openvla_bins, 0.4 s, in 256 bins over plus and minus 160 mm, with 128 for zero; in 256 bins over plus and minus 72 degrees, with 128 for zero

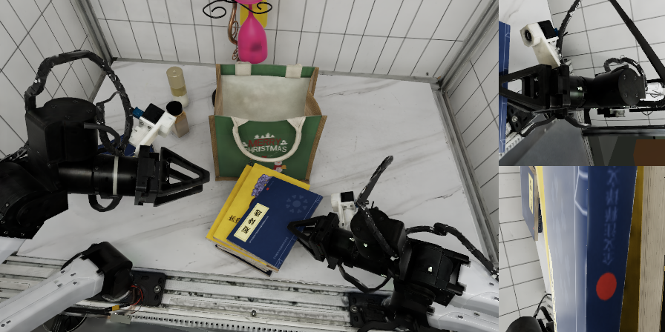R 93 128 647, -75 -15 64, 37 70 61, 15. L -80 24 490, 94 9 33, 34 -31 -89, 50. Camera 742, 1 -55 -84

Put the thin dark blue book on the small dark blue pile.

121 107 93 130 122 128 0 122 138 130 108 145 125 139
